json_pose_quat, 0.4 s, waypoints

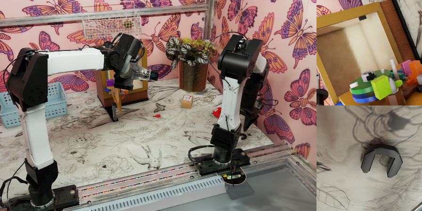R 122 -448 62, -6 19 -98, -93 -37 -2, 52. L 307 -44 265, 80 -27 -53, -44 33 -83, 82. Camera -685 148 715, 82 -26 -51, -30 -95 0
{"right": {"position": [0.122, -0.448, 0.062], "rotation": [0.065, -0.823, 0.558, 0.079], "gripper": 0.052}, "left": {"position": [0.307, -0.044, 0.265], "rotation": [0.316, -0.446, 0.753, -0.367], "gripper": 0.082}}

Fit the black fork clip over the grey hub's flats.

{"right": {"position": [0.118, -0.447, 0.066], "rotation": [0.061, -0.820, 0.562, 0.092]}, "left": {"position": [0.307, -0.043, 0.265], "rotation": [0.316, -0.446, 0.752, -0.368]}}
